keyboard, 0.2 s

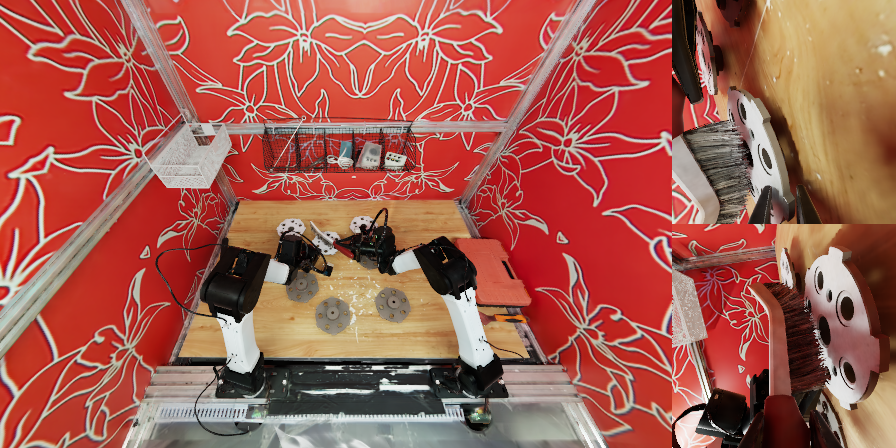R 9 717 494, -96 14 25, 10 98 -16, 30. L -79 763 491, 48 58 66, -33 82 -47, 13. Camera 791, -1 76 64, 100 1 0

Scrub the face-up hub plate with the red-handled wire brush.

R> d19 f1 s20 x30 L> a2 f1 j1 x4
